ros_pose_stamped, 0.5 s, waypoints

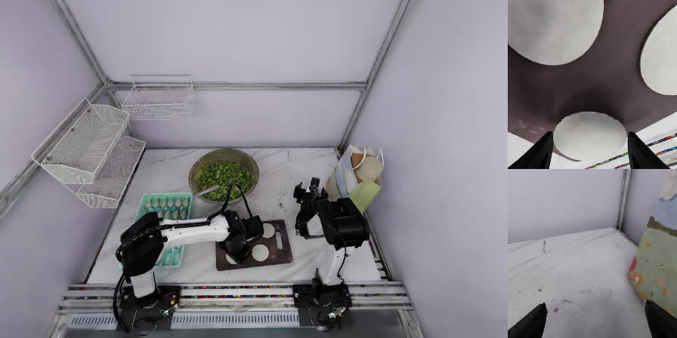R 412 -328 83, 92 -33 -19, -33 -94 2, 93. L 135 9 40, -3 5 -100, -65 -76 -2, 65. Camera -131 -60 876, 64 -1 -77, -1 -100 0
right_pose: {position: {x: 0.4124, y: -0.3279, z: 0.0831}, orientation: {x: 0.762, y: -0.122, z: 0.625, w: 0.116}}
right_gripper: {position: 0.0926}
left_pose: {position: {x: 0.1347, y: 0.0095, z: 0.0395}, orientation: {x: -0.938, y: 0.346, z: 0.021, w: 0.020}}
left_gripper: {position: 0.0653}

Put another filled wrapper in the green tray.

right_pose: {position: {x: 0.4125, y: -0.3280, z: 0.0834}, orientation: {x: 0.762, y: -0.122, z: 0.625, w: 0.116}}
left_pose: {position: {x: 0.1373, y: 0.0056, z: 0.0587}, orientation: {x: -0.938, y: 0.346, z: 0.004, w: 0.004}}
left_gripper: {position: 0.0622}
